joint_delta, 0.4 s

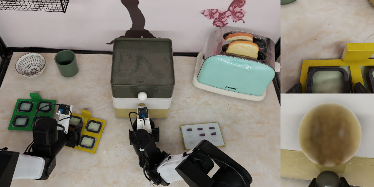R joints 45 127 55 47 36 13, 425 -17 35, 94 10 -33, 12 -99 2, 28. L joints -8 106 31 41 5 3, 410 232 21, 81 -20 -55, -25 -97 -2, 62. Camera 5 0 867, 54 -1 -84, 1 -100 2

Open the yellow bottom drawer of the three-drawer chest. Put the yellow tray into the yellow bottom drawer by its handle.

R516481470508510506489 L499407515396500500501
